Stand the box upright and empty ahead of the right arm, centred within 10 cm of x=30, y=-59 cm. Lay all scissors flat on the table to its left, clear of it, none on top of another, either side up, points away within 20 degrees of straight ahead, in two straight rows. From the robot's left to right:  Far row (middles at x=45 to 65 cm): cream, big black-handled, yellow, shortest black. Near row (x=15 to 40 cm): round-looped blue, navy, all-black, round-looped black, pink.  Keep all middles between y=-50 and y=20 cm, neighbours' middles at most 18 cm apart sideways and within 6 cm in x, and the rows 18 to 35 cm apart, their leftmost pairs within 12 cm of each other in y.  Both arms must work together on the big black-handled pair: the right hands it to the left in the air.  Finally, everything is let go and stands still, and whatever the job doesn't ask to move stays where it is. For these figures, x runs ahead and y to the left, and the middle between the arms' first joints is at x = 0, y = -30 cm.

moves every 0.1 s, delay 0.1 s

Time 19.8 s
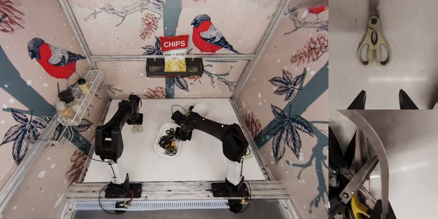C549 R526699355490600502595510470002 L451688379500598519600500501041

hold
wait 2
R507501498500499500499
R513501495500498500499
R523502489499496499499
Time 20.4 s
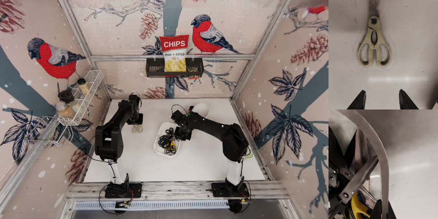C549 R526699355489599503595512470002 L451688379500598519600500501041

R532504484498495498499
R541507482498493497499
R544509482498492497499
R545509483498491498499
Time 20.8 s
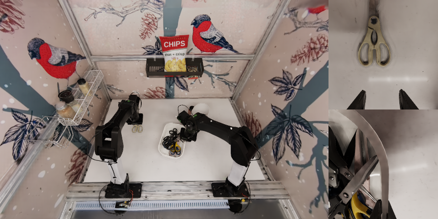C549 R535697352488599504595513473002 L451688379500598519600500501041

R545509486498490498499
R544509488498489499499
R544510490497488499499
R544511490496488498499
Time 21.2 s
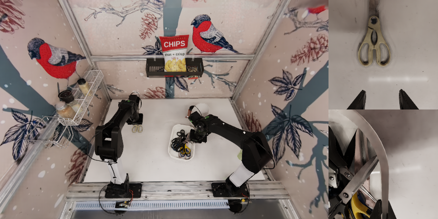C549 R549696350488599505597513478002 L451688379500598519600500501041

R544511490496488498499
R544512488495487498499
R544512487494487499499
R543512486493486499499
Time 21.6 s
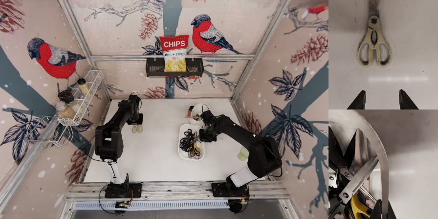C549 R564696351488599507598513485002 L451688379500598519600500501041

R543513483492486499499
R542514480491486499499
R541514478490487500499
R540514478489489501499
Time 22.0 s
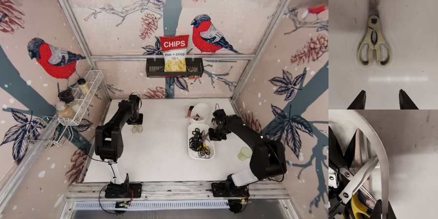C549 R579696353489599509599511492002 L451688379500598519600500501041

R538514478489491501499
R537514477488492502499
R535513477488492503499
R533515478488493503499
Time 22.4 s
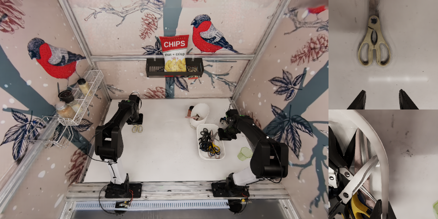C549 R595696354491599510599509496002 L451688379500598519600500501041

R527515480488494504499
R516516482488494505499
R510517483488494505499
R507519482488495506499
